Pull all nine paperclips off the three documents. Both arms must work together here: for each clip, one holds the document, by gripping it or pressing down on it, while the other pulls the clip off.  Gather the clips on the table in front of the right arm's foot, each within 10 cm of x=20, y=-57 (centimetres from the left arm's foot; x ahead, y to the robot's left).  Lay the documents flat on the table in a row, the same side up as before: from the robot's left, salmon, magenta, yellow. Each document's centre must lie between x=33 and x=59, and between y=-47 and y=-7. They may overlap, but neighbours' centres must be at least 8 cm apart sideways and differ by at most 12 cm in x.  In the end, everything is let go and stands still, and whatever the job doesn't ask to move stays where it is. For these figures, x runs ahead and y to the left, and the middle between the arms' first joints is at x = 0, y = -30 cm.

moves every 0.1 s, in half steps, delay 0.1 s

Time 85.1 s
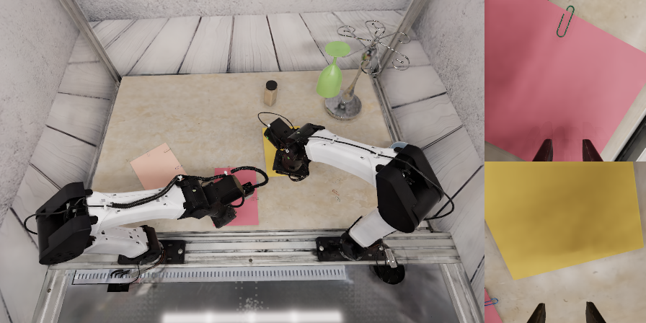C562 R530692340501599516597503478033 L483698309525595518548504412022

R444506519506500494500 L513512486496514493500
R425504520508496493500 L514520488496512493500
R447508515505498493500 L519514492497510490500
R450508513505498493500 L523510497499508489500
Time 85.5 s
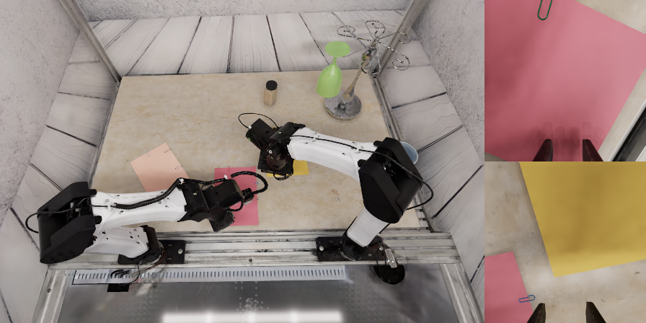C562 R518692342499598519598504482033 L482702307523596515544504410022

R447510515504498491500 L527506499500508487500
R428510518506494490500 L527510499500506487500
R448512512504496491500 L524504498499506489500
R452512512504496491500 L523504497499506489500
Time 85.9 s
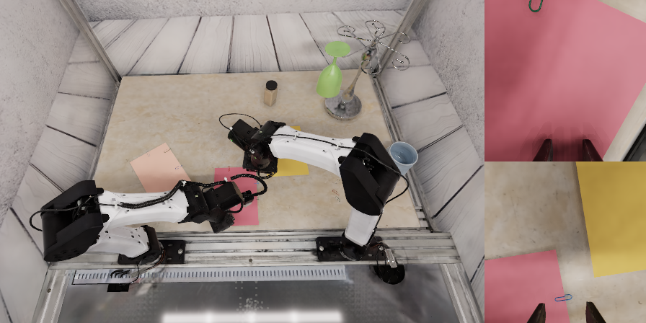C562 R507691344499598521599504487033 L482705306524596515544503410022

R450512513504498491500 L520510496499506489500
R432512516506494490500 L519514497498506492500
R449516511504496491500 L519514497498506492500
R460524510503498489500 L515518494497506495500
